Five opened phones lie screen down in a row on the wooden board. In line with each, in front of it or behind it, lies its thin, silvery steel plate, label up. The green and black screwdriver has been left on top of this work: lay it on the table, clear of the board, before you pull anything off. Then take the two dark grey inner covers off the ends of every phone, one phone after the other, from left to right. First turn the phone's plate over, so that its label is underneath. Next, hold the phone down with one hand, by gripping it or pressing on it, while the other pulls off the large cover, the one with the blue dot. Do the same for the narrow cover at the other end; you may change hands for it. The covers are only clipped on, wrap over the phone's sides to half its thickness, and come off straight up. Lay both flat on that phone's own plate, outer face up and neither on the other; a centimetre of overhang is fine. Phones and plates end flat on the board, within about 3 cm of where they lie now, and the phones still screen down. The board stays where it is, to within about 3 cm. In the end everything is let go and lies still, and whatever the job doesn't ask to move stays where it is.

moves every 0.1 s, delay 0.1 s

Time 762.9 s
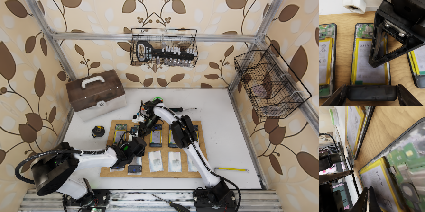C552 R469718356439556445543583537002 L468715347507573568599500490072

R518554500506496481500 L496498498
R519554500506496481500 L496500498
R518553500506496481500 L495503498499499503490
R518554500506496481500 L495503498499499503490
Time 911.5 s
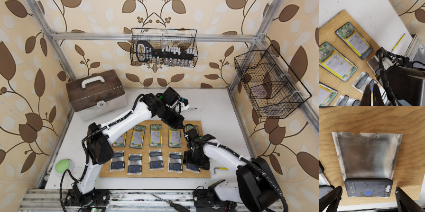C552 R546719316500600494597499476082 L529675350562578495556452432002

R500491501 L539567510464493494500
R500484501 L539579510461493495500
R501475505503500500500 L537578508463494494500
R501467510506499500500 L536570507466495493500
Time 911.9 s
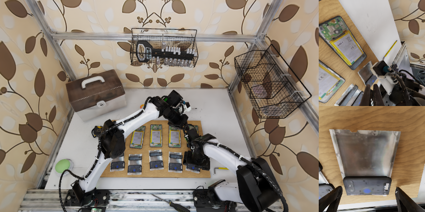C552 R546718316500600493597498476082 L539691354568569478556430456002

R502461538522494498500 L529558505473497493500
R504459563536490496500 L523551504479498495500
R506467578543489493505 L511537500486499499500
R506475586545490492505 L504525499492499501500
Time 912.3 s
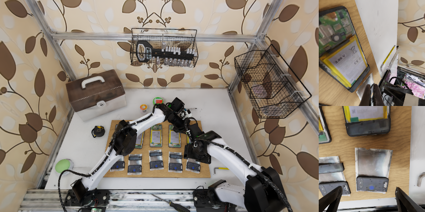C552 R546708325501599513598502481082 L547707357574558466554419477002

R507492574536493492505 L500519498495500502500
R508506559528496493500 L499517498496500501500
R508514534515497495500 L499517498497500501500
R506515518508498497500 L499518498497500502500
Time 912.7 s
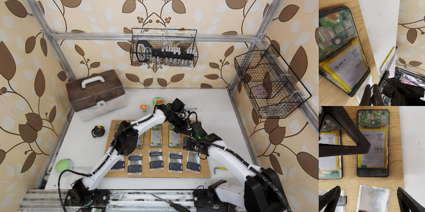C552 R548709341505591541599500488087 L548708357574557465553418480002

R503505513506499499500 L498519497496501502500
R501499511505499500500 L497518496496501503500
R500496511505499500500 L497518496496501503500
R501495510504500500500 L498518497497500503500
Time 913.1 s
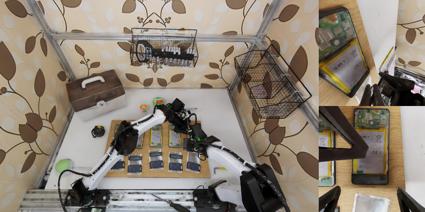C552 R549713343506590543599498489087 L548708357575556464553417480002

R501496509504500500500 L498516497497500503500
R501496509504500500500 L498511498
R501496508503500500500 L498506499
R500497505 L499502499
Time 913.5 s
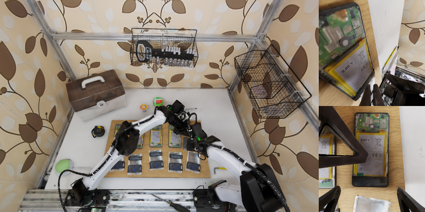C552 R549712344506589545599499489087 L548712357574557463554418482002

R500498503
R499498502
R499498502
R499499501
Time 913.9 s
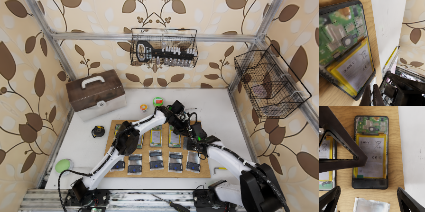C552 R549712345506589545599499489087 L547713356573557463555418482002

hold
R499498501
R499498501
hold
R499498501
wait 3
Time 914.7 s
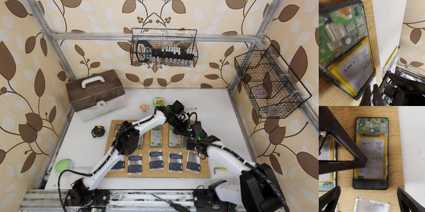C552 R549712345506589546599499489087 L547713356573557462555418483002

R500502504502500501500 L501501501501500499500
R500504508503500502500 L502502501
R501511509503500501500 L504507501
R502518506 L506512501502500498500
R502522500 L506516500
R502522496498499500500 L507517499
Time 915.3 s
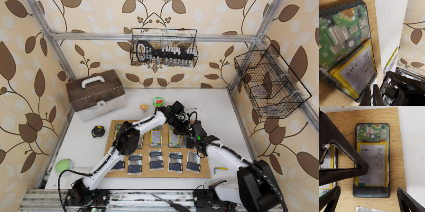C552 R549713348506587548599500488087 L548715357573557463555418483002

R502518496 L506515498501501499500
R501516497 L505513498
R502516494 L502512498500500501500
R502516493497499500500 L500512499501499503500
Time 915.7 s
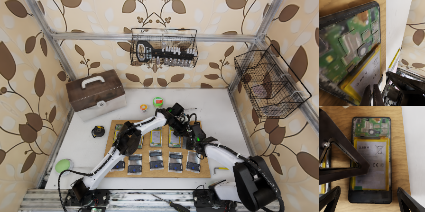C552 R549717348506588548599499488087 L548718357574556462554418483002

R502513493 L496523498500498507500
R501510494 L492534498500498510500
R501508494 L487546497499497515500
R501507494 L482557496498496519500
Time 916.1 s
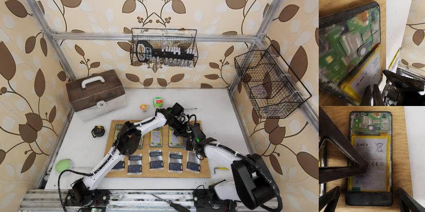C552 R550719348506588547599499489087 L548718357574556462554418483002

R501507494 L482556495498496518500
R501507494 L482556495498496518500
R501507494 L482555495499496517500
R501505496 L482555495498496517500
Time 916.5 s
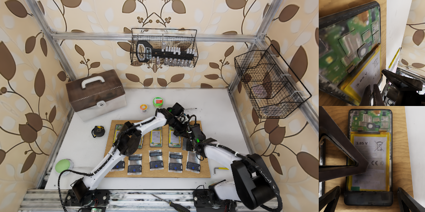C552 R550720347506588547599499489087 L548718357574556462554418484002

R501504496 L482555495498496518500
R501504495 L482555496499496518500
R501504495 L482555496499496518500
R501504495 L482555496499496518500
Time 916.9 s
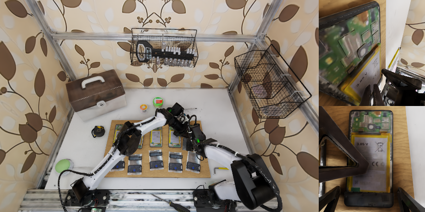C552 R550720348506588548599500489087 L548718357574555462553417484002

R501499495 L482555496499496518500
R501493494 L482555496499496518500
R501495494 L482555496499496518500
R501496495 L482555496499496518500
R500496499 L482555496499496518500
R500496499 L482555496499496518500
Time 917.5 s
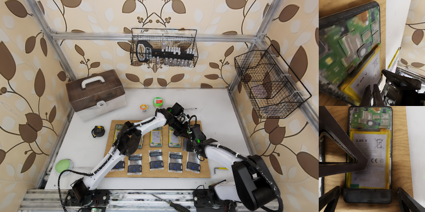C552 R550720346506589546599499490087 L548718357574555462553417484002

R500496499 L482555496499496518500
R500496499 L482555496499496518500
R500496499 L482555495499496518500
R500496499 L482555496499496518500
R500496501 L482555495499496518500
R499496502 L482555495499496518500
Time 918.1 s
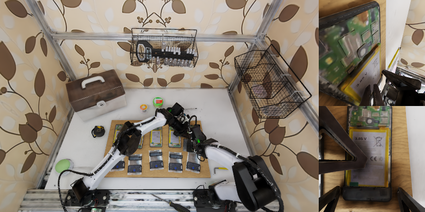C552 R550720345506589545599499490087 L548718357574555462553417484002

R499496503 L482555496499496518500
R498497504 L482555495499496518500
R498497505 L482555495499496518500
R498497505 L482555495499496518500
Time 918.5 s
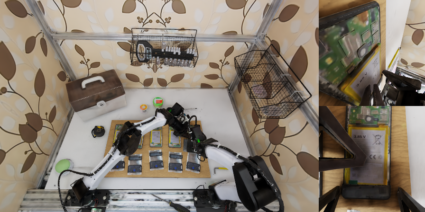C552 R550720345506590544599498490087 L548718357574555462553417484002

R498497504 L482555495499496518500
R499498504 L482555496499496518500
R499499503 L482555496499496518500
R499499503 L482555496499496518500
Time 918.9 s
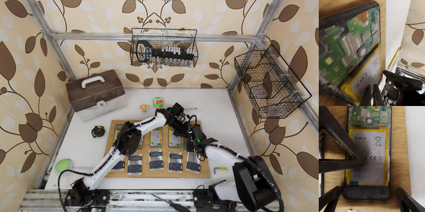C552 R550719345506589544599498490087 L548718357574555462553417484002

R499499502 L482555495499496518500
L482555496499496518500
L482555496499496518500
L482555496499496518500
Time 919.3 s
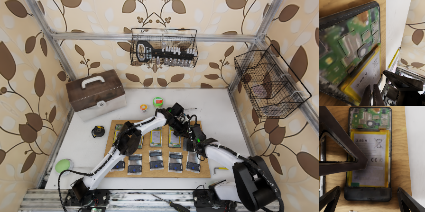C552 R550719346506589546599499490087 L548718357574555462553417484002

R501500500500500500460 L482555495499496518500
R501500500500500500460 L482555495499496518500
R501500500500500500460 L482555496499496518500
R500500499500500500460 L482555495499496518500
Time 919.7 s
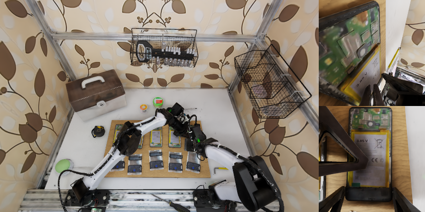C552 R550719346505589546599499490072 L548718357574555462553417484002

R500500499500500500460 L482555495499496518500
R500500499503500499490 L482555495499496519500
R500499500507500499490 L482555495499496518500
R501499500510501499490 L482555495499496518500
R502498500511501498490 L482555495499496518500
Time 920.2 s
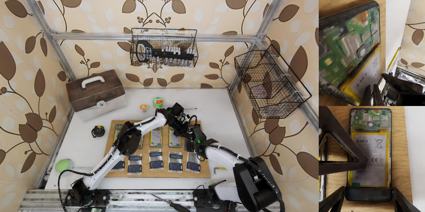C552 R550719346505587548599500490072 L548718357574555462553417484002

R502498500510501498490 L482555496499496518500
R502497500510501498490 L482555496499496518500
R502496501507501498490 L482555495499496518500
R502495501505501498490 L482555495499496518500
